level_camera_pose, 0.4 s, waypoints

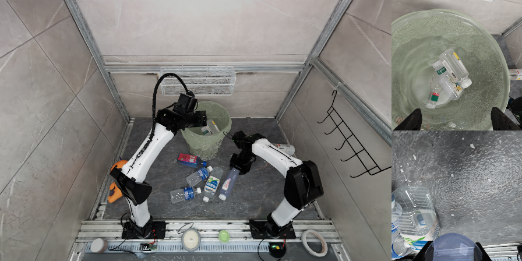R 207 795 372, -21 97 -13, 87 12 -48, 41. L 10 549 523, 39 66 64, 92 -33 -22, 71. Camera 902, 0 77 64, 100 0 0
R552699343479597487587512452041 L503637381539566564592467478071

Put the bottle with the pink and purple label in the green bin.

R551696344478597490587515454021 L501640379538570561592466482072
